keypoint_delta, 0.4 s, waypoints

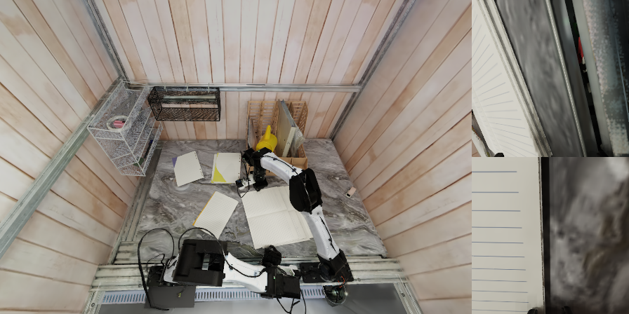R 120 865 498, 2 100 -9, -22 9 97, 17. L 152 860 185, 23 68 70, -23 74 -63, 56. Camera 884, 1 77 63, 100 -1 0

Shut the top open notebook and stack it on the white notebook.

R500516479501499503503499494 L500500500499503497501497503
